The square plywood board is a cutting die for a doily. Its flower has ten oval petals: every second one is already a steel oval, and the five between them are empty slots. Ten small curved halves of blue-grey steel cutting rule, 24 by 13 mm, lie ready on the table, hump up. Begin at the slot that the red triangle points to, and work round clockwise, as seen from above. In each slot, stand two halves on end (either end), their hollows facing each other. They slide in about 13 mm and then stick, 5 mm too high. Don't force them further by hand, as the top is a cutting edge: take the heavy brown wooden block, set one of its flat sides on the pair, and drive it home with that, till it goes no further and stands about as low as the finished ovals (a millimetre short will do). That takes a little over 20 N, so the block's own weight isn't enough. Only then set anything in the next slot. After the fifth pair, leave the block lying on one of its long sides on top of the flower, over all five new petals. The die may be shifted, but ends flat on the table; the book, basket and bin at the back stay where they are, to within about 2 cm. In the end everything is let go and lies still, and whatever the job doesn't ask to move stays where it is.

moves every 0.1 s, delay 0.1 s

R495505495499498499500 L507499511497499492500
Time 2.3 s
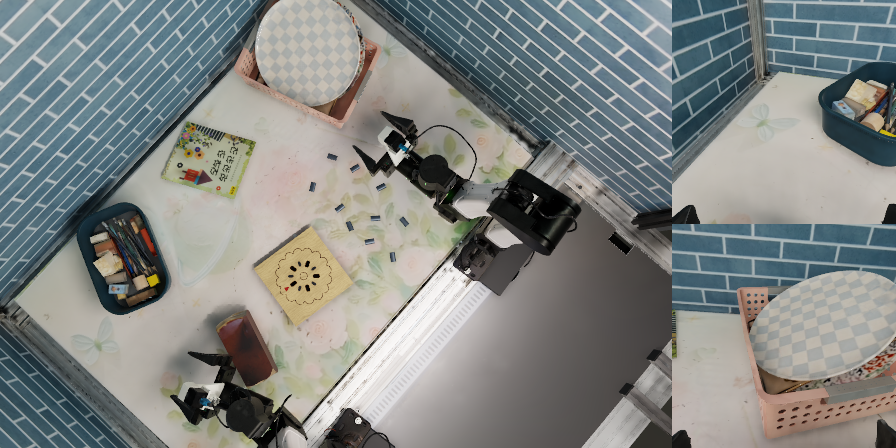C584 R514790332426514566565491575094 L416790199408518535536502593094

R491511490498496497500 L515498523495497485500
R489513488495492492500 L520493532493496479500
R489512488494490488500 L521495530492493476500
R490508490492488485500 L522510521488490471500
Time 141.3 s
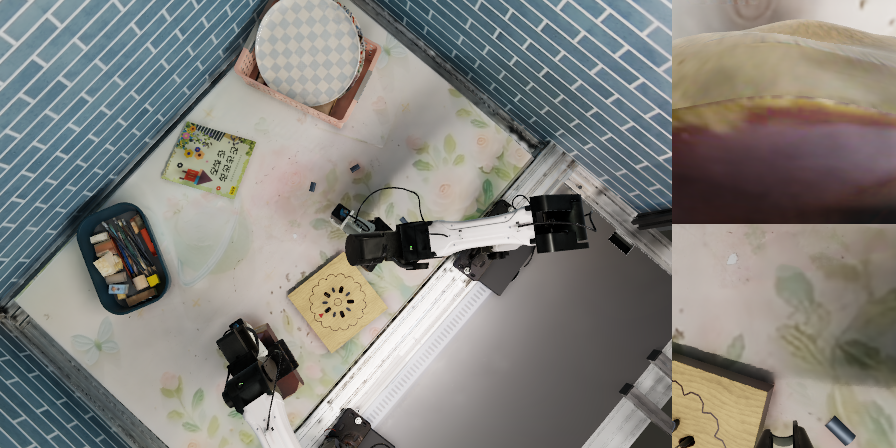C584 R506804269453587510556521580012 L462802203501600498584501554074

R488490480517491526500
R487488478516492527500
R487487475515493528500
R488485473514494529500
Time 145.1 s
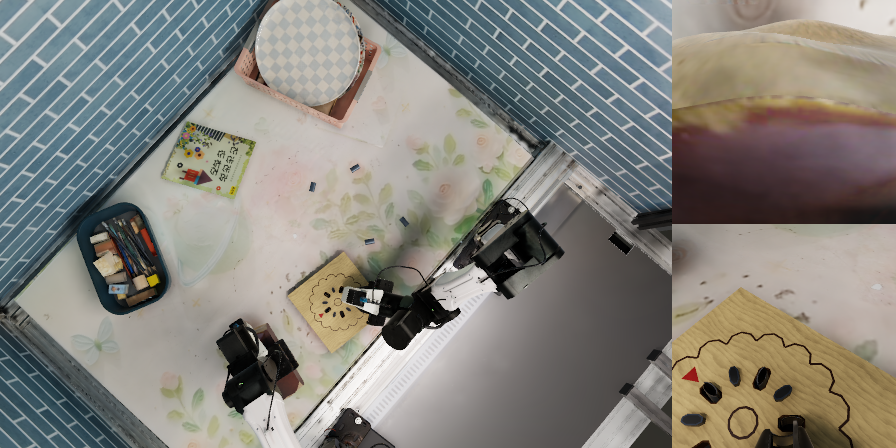C584 R502813241417552520523500597012 L462802203501600498584501554074

R494501504
R496504505500502499500
R496505505
R496504503
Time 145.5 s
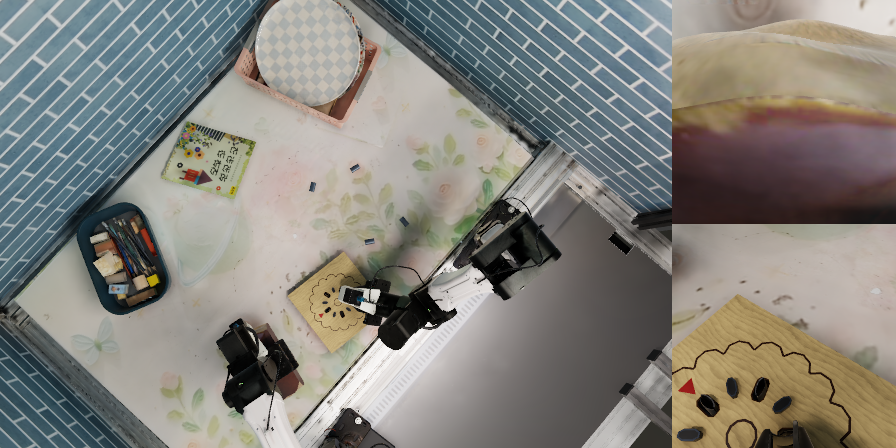C584 R500813241417552521525500597012 L462802203501600498584500554074

R497502504
R498500504
R499501504
R499501504
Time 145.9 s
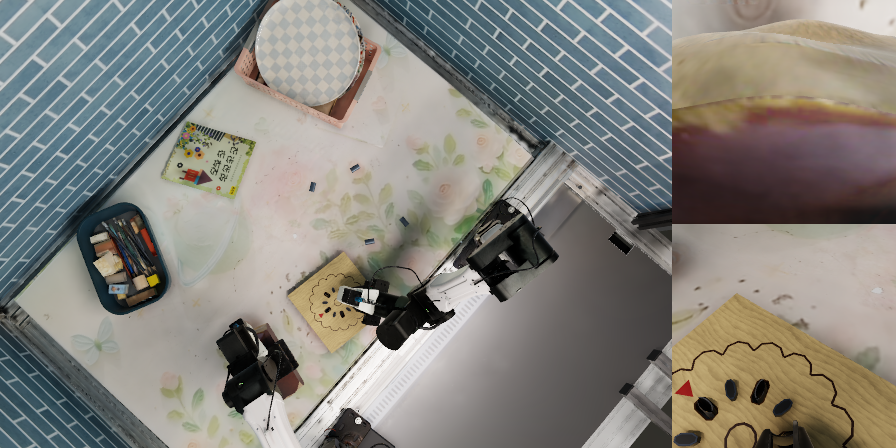C584 R499813242417552521525500597012 L462802203501600498584500554074

R499501503
R500501502
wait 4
R500500501
hold
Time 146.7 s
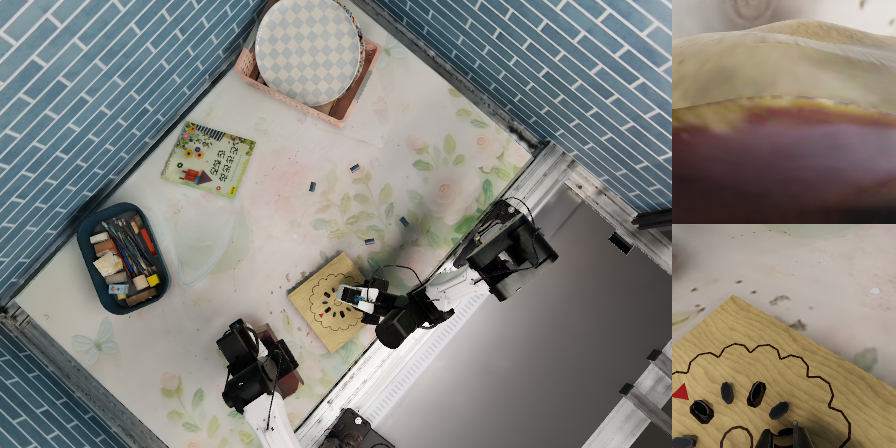C584 R499813242418552522525500597012 L462802203501600498584500554074

R500500501
R500501501
R500502502500501499500
R501503502
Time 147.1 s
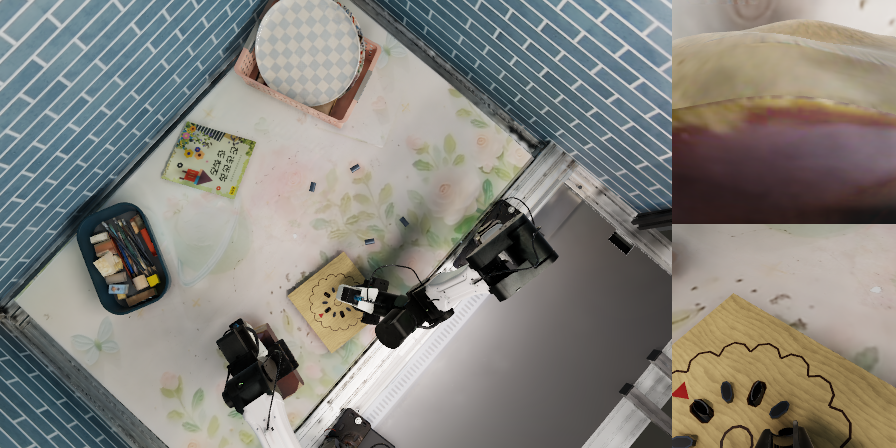C584 R499813242418553521525500597012 L462802203501600498584500554074

R501504502501501498500
R501504502
R501506502
R501507501502501498500
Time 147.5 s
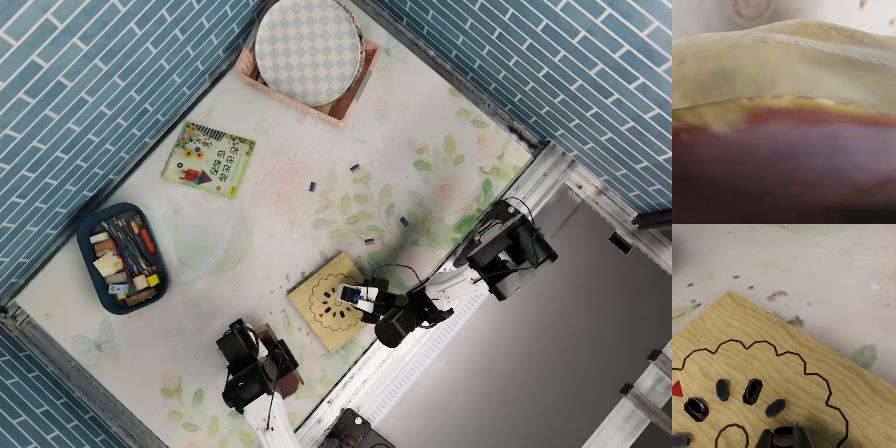C584 R499814243419554522525500597012 L462802203501600498584500554074

R501506501
R501505500
R500503500
R500502500
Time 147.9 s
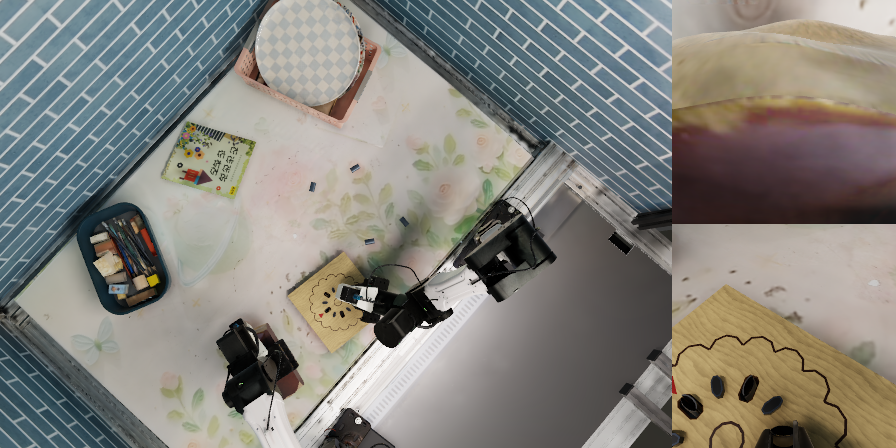C584 R500815243419555522525498597012 L462802203501600498584500554074

R500502500
R500502500
hold
hold
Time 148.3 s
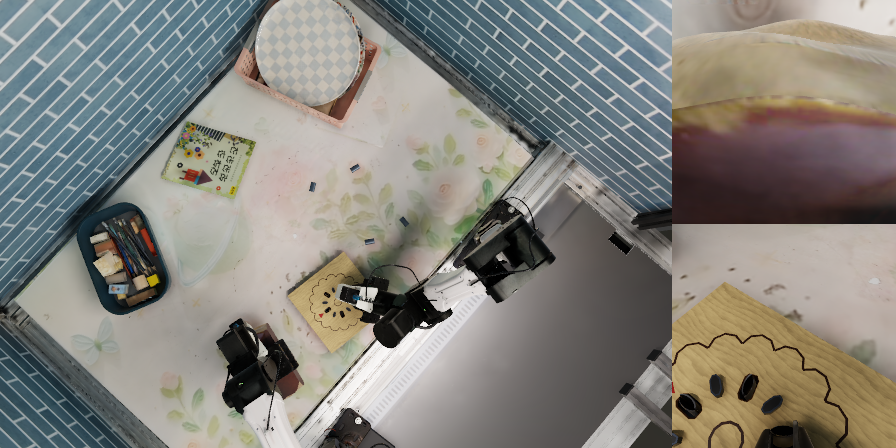C584 R499816243420555523526498597012 L462802203501600498584500554074

hold
hold
hold
R500499500500500501514
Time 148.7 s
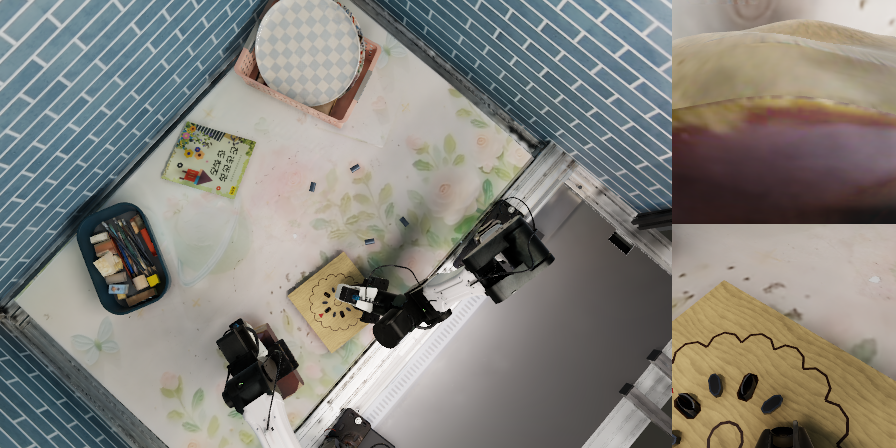C584 R499816243420555523526498597012 L462802203501600498584500554074

R500499500500500501512
R500499499500500501507
R501500499
hold
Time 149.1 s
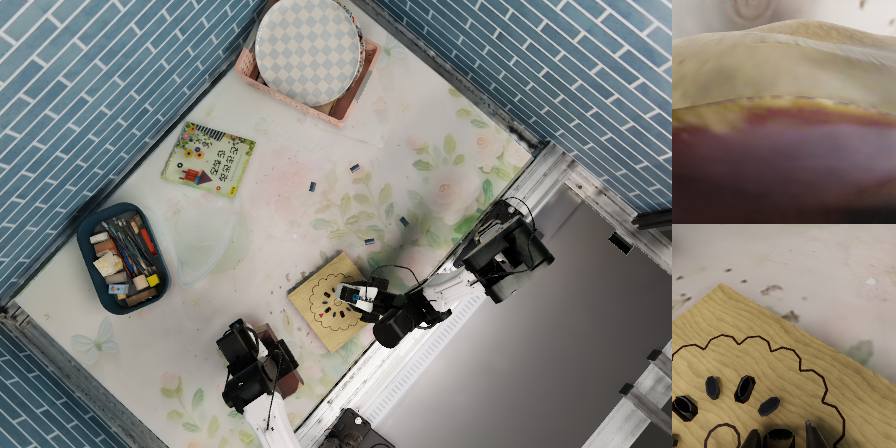C584 R499816243420555524527497596024 L462802203501600498584500554074

hold
R504497499499498500500
R508494498499497501500
R512489497498496502500
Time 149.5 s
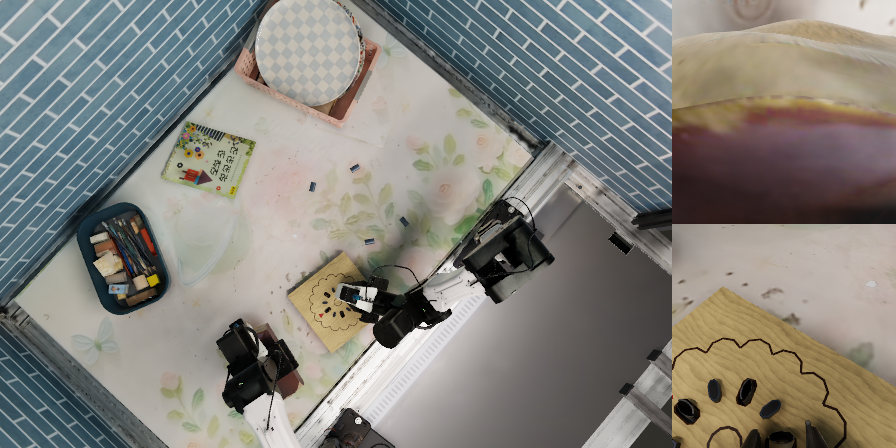C584 R499815243419554524527498596024 L462802203501600498584500554074

R514483494496495504500
R509484494496496504500
R505490496497497502500
R503496498
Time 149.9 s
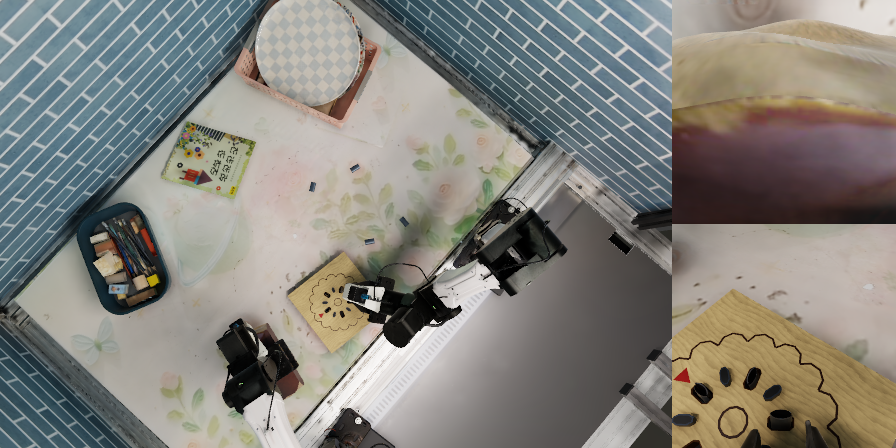C584 R502812242417552520524501597024 L462802203501600498584500554074

R503498499
R503498499
R503498499
R503498498
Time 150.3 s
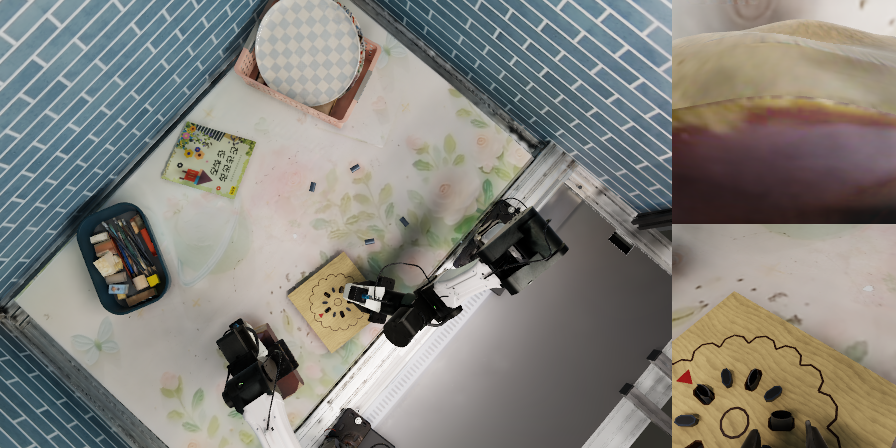C584 R502811243417552520524502597024 L462802203501600498584500554074

R502500498
R502501498
R502503499
R501502499
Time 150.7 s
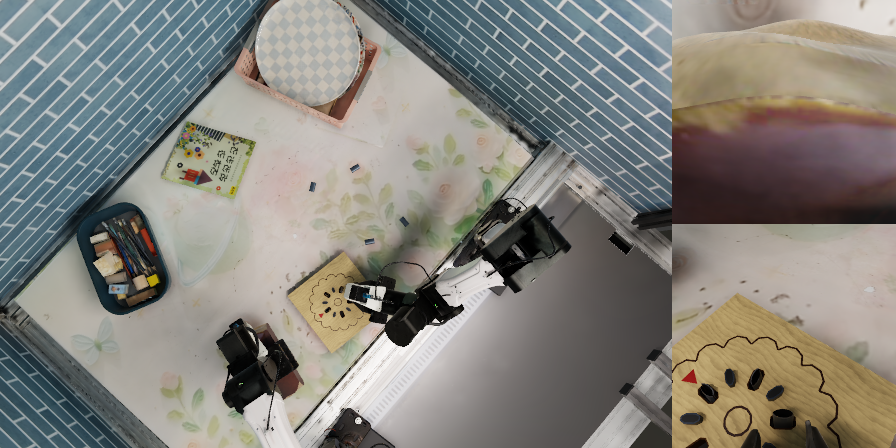C584 R503811242416552518523503597024 L462802203501600498584500554074

hold
hold
hold
R499497512499506500500
R499495524497511499500
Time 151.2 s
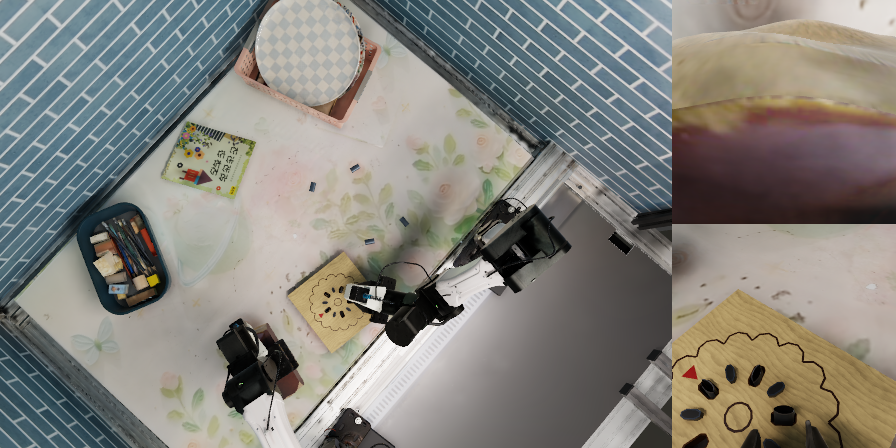C584 R503811242417553518523502597024 L462802203501600498584500554074

R498494538495518498500
R496494548494523498500
R497497539495520498500
R497498538495520498500
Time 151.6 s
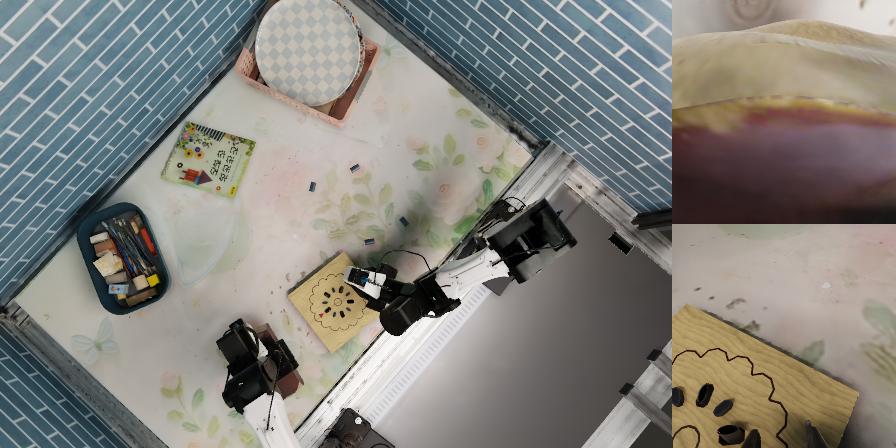C584 R503810252422556528537505593024 L462802203501600498584500554074

R497497540495522498500
R496496535495519499500
R496495537495521499500
R497496539495523499500
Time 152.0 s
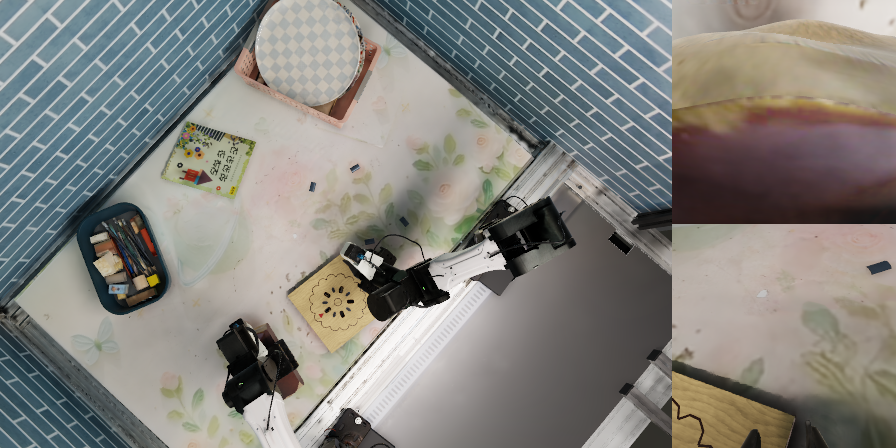C584 R503811264430560540554506584024 L462802203501600498584500554074

R497495533496519499500
R497497535497520498500
R500501539497522496500
R499502533498519497500
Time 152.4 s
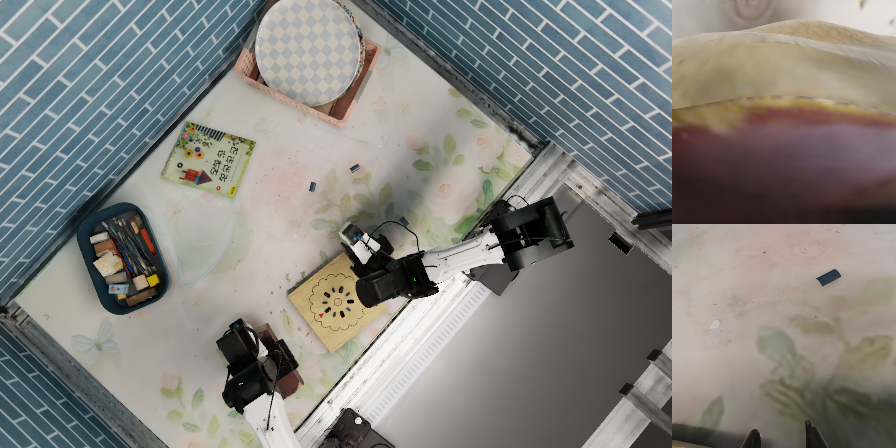C584 R502809274440562550568509572024 L462802203501600498584500554074

R500503536498521497500
R502504539498522496500
R501502532499518497500
R501501535499520497500 L510500510
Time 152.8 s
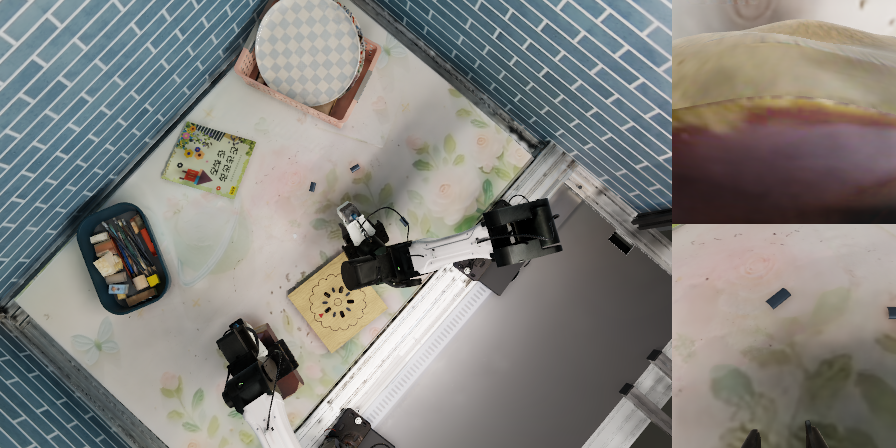C584 R501809285452566558582509557024 L462802203501600498584500554074

R502502536498521496500 L521500521501500500490
R501502532499519497500 L521500522
R503502533499519497500 L523499527502497500490
R505504530499518496500 L521498531503495501490
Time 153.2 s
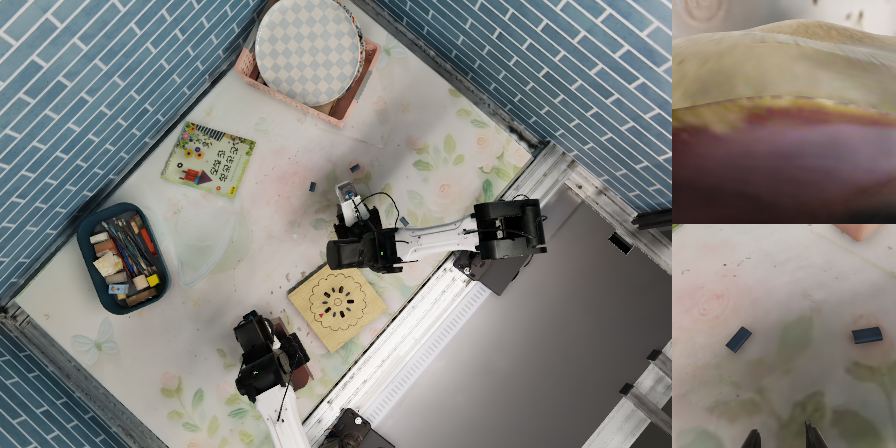C584 R501809294465568564591509541024 L469803207501600497586500551074

R503503533499519496500 L523496536503495502490
R503503527500516497500 L517496530503496502490
R505503527500515497500 L518497530503495501490
R505503528500516497500 L520497530503494501490
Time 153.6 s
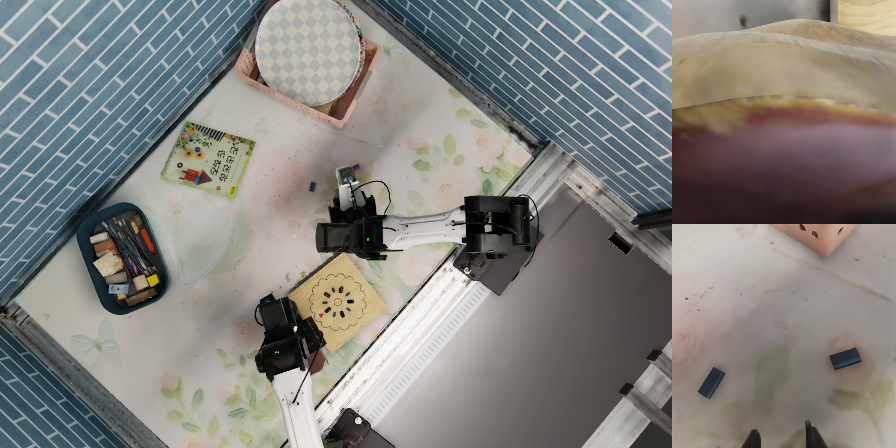C584 R500809302476570567596508527024 L477803216501600499586500550074

R503502534500519497500 L524498534503495502490
R504502528500516497500 L519497528503496501490
R505503527500515497500 L520496529503496501490
R506504528500516496500 L521496531503495501490
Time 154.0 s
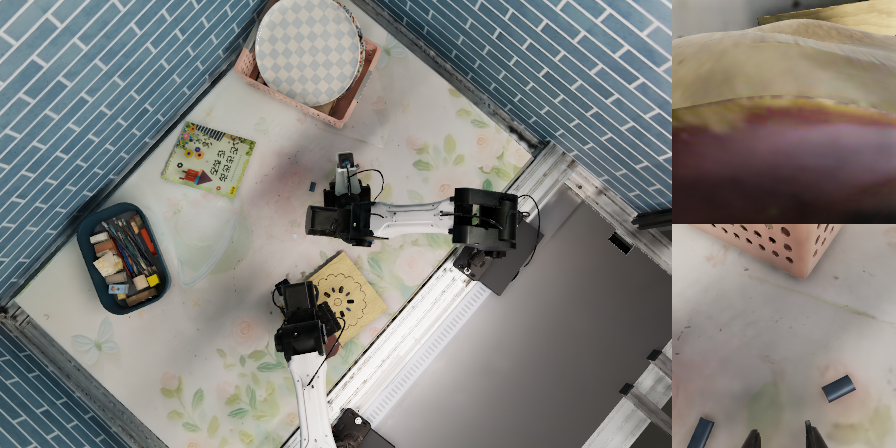C584 R499809310486571569599508512024 L485803224500600500586500551074

R505504534500519496500 L524496535503495502490
R505504528501515497500 L520497529503496501490
R507507531501516496500 L521496528503496501490
R508511536500517495500 L521496529503496501490
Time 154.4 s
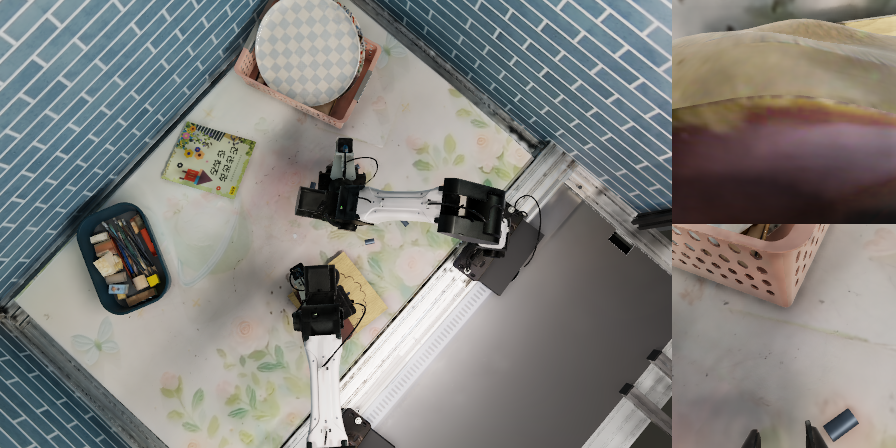C584 R499809318496572569600508498024 L493803232500600501586500552074

R506511538501517496500 L519496528503496501490
R508509527501512496500 L518496527504497501490
R509506513501507496500 L517495523503497501490
R507503505501504496500 L509497517502497501490
